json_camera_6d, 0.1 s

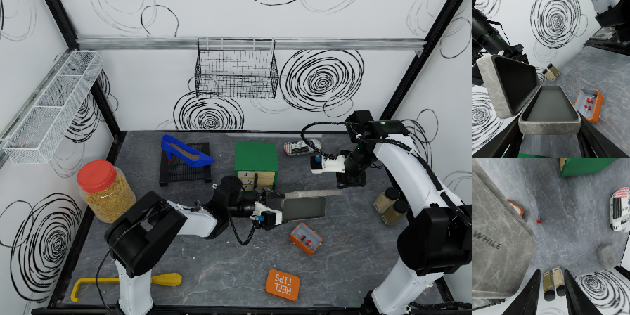R 314 71 811, -8 52 85, 16 -83 53, 35. L 141 150 784, 99 5 13, -6 100 6, 69. Camera 861, 1 -64 -76
{"right": {"position": [0.314, 0.071, 0.811], "rotation": [-0.984, -0.178, 0.019, 0.161, -0.835, 0.526], "gripper": 0.035}, "left": {"position": [0.141, 0.150, 0.784], "rotation": [0.129, 0.070, -0.989, -0.062, 0.996, 0.063], "gripper": 0.069}}

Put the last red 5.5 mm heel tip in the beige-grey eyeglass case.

{"right": {"position": [0.286, 0.110, 0.872], "rotation": [-0.967, -0.249, 0.044, 0.230, -0.789, 0.570], "gripper": 0.034}, "left": {"position": [0.089, 0.152, 0.732], "rotation": [0.004, -0.391, -0.920, 0.124, 0.913, -0.388], "gripper": 0.027}}
